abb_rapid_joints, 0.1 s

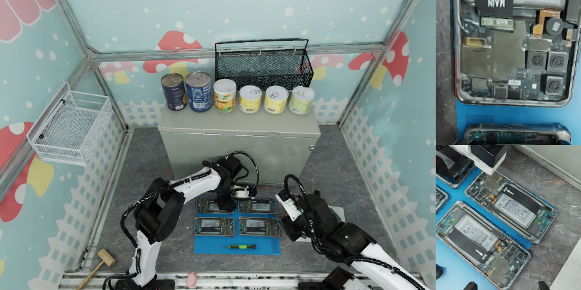R joints 36 47 37 -39 0 0, 206 -160 153, 54 37 -75, 57 -82 0, 41. L joints -40 120 86 -48 9 51, 312 13 27, 0 -23 -97, -100 0 0, 57. Camera -91 35 908, 62 3 -78, 2 -100 -3
T_ROB_R: MoveAbsJ [36.2,46.6,37.3,-39.1,0.4,0.3], vmax, fine, tool0;
T_ROB_R: g_MoveTo 40.6;
T_ROB_L: MoveAbsJ [-40.5,119.6,86.3,-47.5,9.4,50.6], vmax, fine, tool0;
T_ROB_L: g_MoveTo 57.3;

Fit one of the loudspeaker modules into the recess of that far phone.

T_ROB_R: g_MoveTo 40.3;
T_ROB_L: MoveAbsJ [-40.5,119.7,86.6,-48.0,8.8,50.2], vmax, fine, tool0;
T_ROB_L: g_MoveTo 52.9;
